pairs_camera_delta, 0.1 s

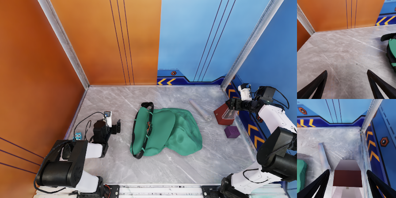R 522 23 793, -2 -10 99, 100 0 2, 88. L -234 138 835, 3 -44 90, 100 9 1, 92. Camera 793, 0 -65 -76

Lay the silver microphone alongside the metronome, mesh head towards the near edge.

R: position x=+2 y=+3 z=-8 rotation rx=+0.0 ry=+1.7 rz=-0.2 grip=+1 | L: position x=+0 y=+0 z=+0
